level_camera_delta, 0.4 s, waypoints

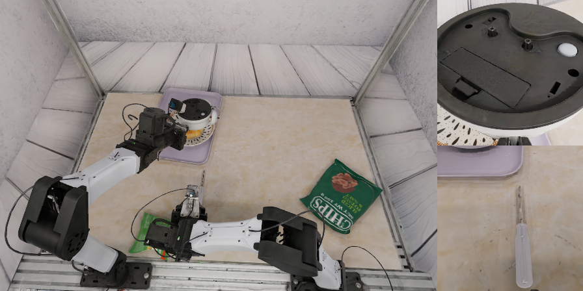R -87 791 299, 2 58 82, 99 9 -8, 36. L -118 692 529, 43 54 73, 88 -5 -48, 6. Camera 867, 0 83 55, 100 0 0

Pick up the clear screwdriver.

R518515499502502487499 L501472514514497497494
